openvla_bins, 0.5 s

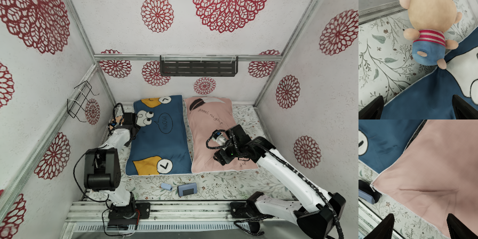R 207 171 756, -30 30 90, 76 -49 42, 71. L -308 94 929, -32 16 93, 48 -82 31, 92. Camera 892, 1 -64 -77

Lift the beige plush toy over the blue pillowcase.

128 128 128 128 128 128 197 118 119 136 127 127 120 255
